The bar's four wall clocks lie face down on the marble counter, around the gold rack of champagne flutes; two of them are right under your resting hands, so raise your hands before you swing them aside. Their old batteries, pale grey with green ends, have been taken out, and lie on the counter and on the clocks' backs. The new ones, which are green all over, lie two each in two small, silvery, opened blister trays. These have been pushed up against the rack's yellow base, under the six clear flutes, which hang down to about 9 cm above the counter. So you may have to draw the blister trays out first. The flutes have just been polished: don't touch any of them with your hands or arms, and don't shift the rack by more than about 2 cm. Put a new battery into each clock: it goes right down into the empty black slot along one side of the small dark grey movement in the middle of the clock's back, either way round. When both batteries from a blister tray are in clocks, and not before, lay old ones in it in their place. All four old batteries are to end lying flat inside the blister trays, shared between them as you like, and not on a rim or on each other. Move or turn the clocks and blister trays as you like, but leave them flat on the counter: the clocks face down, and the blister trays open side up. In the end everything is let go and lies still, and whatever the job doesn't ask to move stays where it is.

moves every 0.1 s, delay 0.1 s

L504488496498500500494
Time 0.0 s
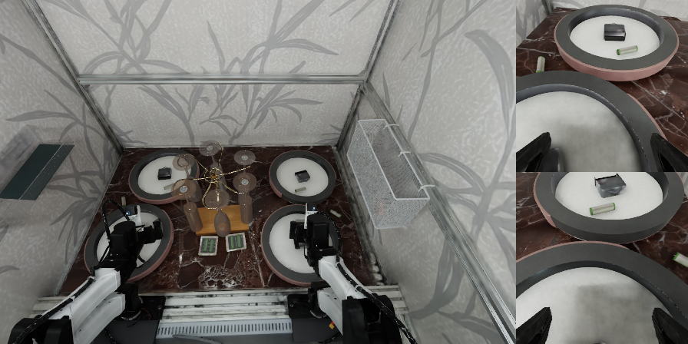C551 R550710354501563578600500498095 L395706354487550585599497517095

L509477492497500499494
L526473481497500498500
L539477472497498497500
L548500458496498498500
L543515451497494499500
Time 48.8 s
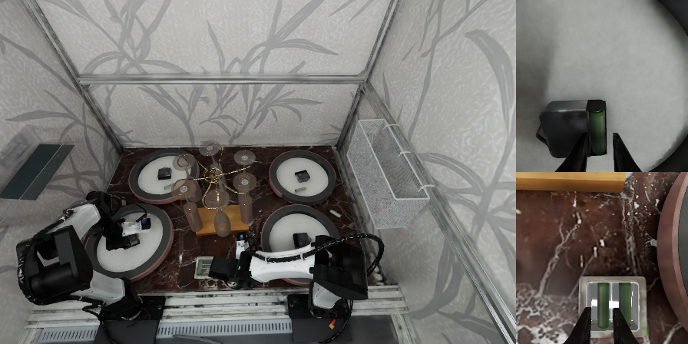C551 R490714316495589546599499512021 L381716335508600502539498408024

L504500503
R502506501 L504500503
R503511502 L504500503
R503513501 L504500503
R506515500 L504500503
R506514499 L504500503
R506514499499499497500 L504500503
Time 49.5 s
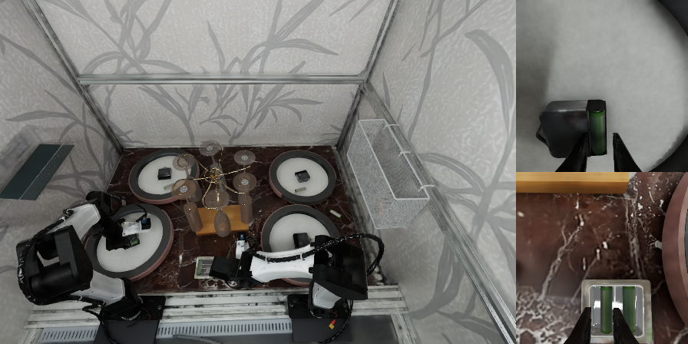C551 R489715317493588546599502512021 L381716335508600502539498408024

R506515499499499497500 L504500503
R507516499499500496500 L504500503
R507518498499500496500 L504500503
R507518498499500496500 L504500503
R507519498499500496500 L504500503
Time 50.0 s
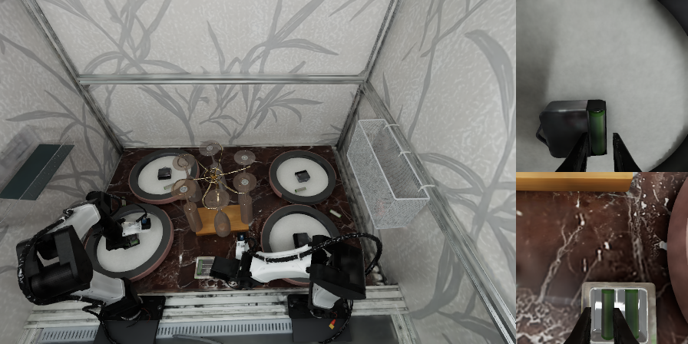C551 R489717317492588547599502513021 L381716335508600502539498408024

R506520498499500496500 L504500503
R506518498499500496500 L504500503
R507515498499500497500 L504500503
R507514498499500497500 L504500503
R507514498499500497500 L504500503
R507514498499500497500 L504500503
R507514498499500497500 L504500503
R507514498499500497500 L504500503
R507514498499500497500 L504500503
R507514498499500497500 L504500503
R507514498499500497500 L504500503
R507514498499500497500 L504500503
R507514498499500497500 L504500503
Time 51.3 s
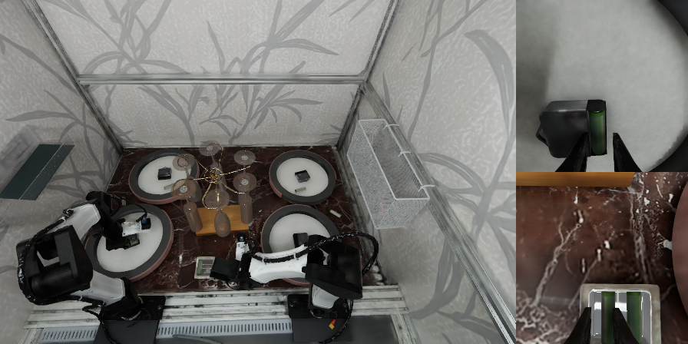C551 R489719317492588547599502513021 L381716335508600502539498408024

R506514498499500497500 L504500503
R505504498499500497500 L504500503
R503493499499500497500 L504500503
R505480498499500497500 L504500503
R506467498499500497500 L504500503
R505472498 L504500503
R506485498 L504500503
R509504497499500496500 L504500503
R508514497499500496500 L504500503
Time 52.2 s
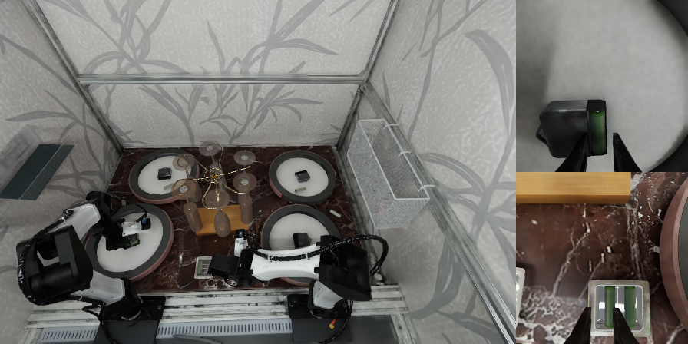C551 R489711317492588547599503513021 L381716335508600502539498408024

R507513498499500497500 L504500503
R506511498499500497500 L504500503
R504506499 L504500503
R503505499 L504500503
R504505498 L504500503
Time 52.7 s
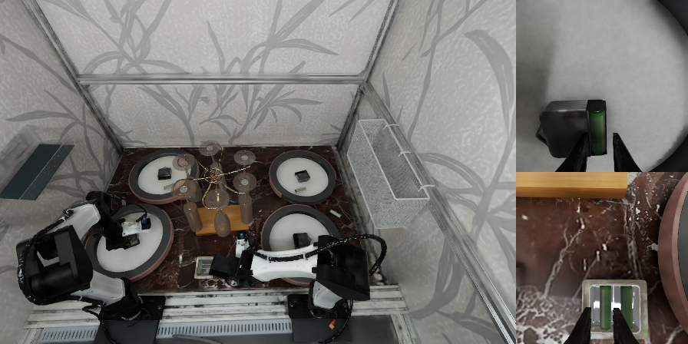C551 R490713317493588547599501513021 L381716335508600502539498408024

R504505498 L504500503
R504505498 L504500503
R504504499 L504500503
R503502499 L504500503
R502501499 L504500503
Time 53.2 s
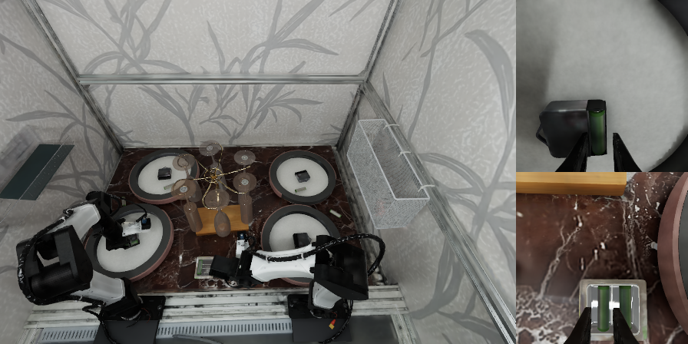C551 R490714317494589546599500513021 L381716335508600502539498408024

L504500503
L504500503
L504500503
R502504499 L504500503
R504508499 L504500503
R504509499 L504500503
R500506500 L504500503
R496504501 L504500503
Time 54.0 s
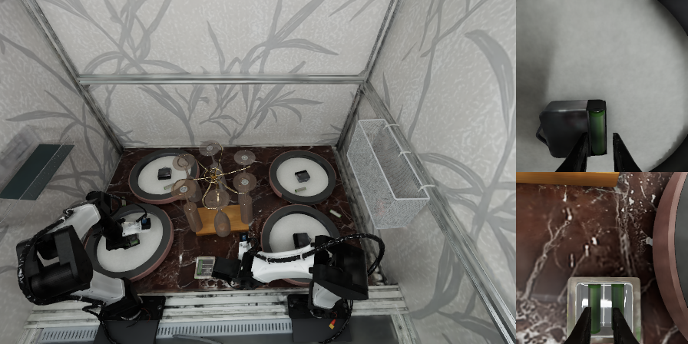C551 R493717316496589545599498513021 L381716335508600502539498408024

R495503501 L504500503
R496504501 L504500503
R497504501 L504500503
R497504501 L504500503
R497504501 L504500503
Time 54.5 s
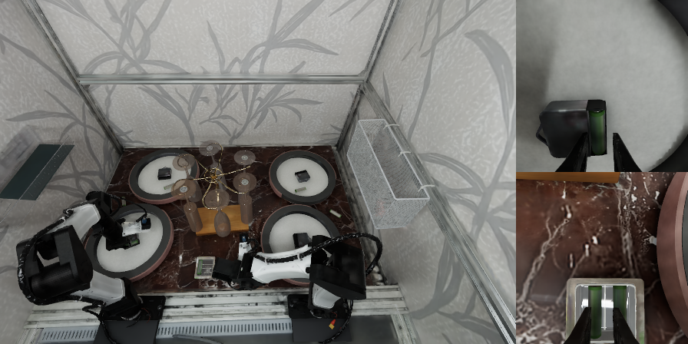C551 R492718316496589546599498513020 L381716335508600502539498408024

R497506501 L504500503
R497508501 L504500503
R497511501 L504500503
R496511501 L504500503
R496507501 L504500503
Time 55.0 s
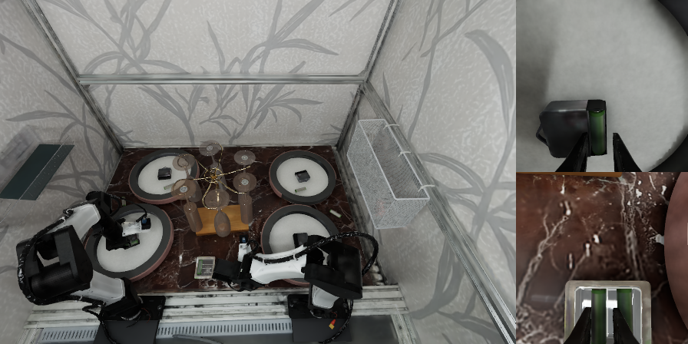C551 R492721316496589546599498513020 L381716335508600502539498408024

R494502501 L504500503
R495502501 L504500503
R495502501 L504500503
R495502501 L504500503
R495502501 L504500503
R495501501 L504500503
R495501501 L504500503
R495501501 L504500503
R495501501 L504500503
R495501501 L504500503
R495501501 L504500503
R495502501 L504500503
R495501502500500502479 L504493503
R495501502500500502479 L504486503
